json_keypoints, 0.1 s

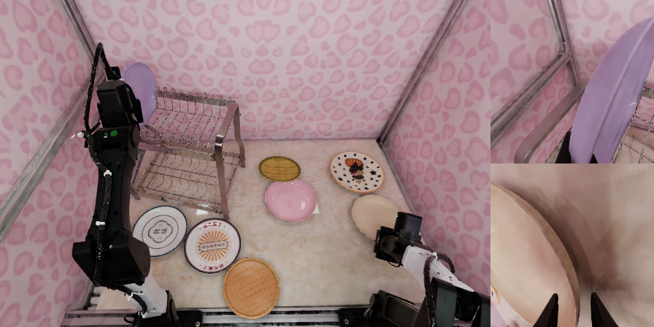R 237 -393 28, 48 -15 -86, -82 26 -50, 29. L 491 431 440, 85 47 -26, 42 -88 -21, 9. Camera -116 64 895, 64 0 -77, -1 -100 -1
{"right": {"points": [179.5, -375.5, 132.0, 257.4, -399.8, 40.6, 217.0, -387.0, 16.0]}, "left": {"points": [389.0, 374.5, 470.7, 496.7, 417.7, 436.8, 484.4, 443.3, 442.8]}}

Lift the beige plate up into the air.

{"right": {"points": [185.2, -375.7, 127.2, 262.7, -399.8, 35.8, 225.2, -387.5, 12.3]}, "left": {"points": [385.3, 375.5, 462.5, 489.1, 423.7, 425.1, 480.6, 441.3, 429.6]}}
